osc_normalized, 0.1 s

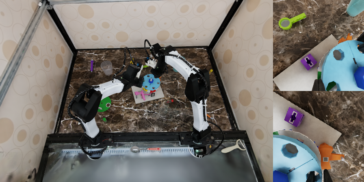R 394 -84 114, 8 10 -99, 70 -72 -2, 15. L 370 21 103, 52 -46 -72, -46 -86 21, 0. Camera -150 43 923, 47 1 -88, -2 -100 -2

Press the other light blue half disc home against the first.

[0.000, -0.001, 0.009, 0.000, -0.004, 0.000, 0.50, 0.001, 0.018, -0.001, 0.009, 0.000, 0.008, 1.00]
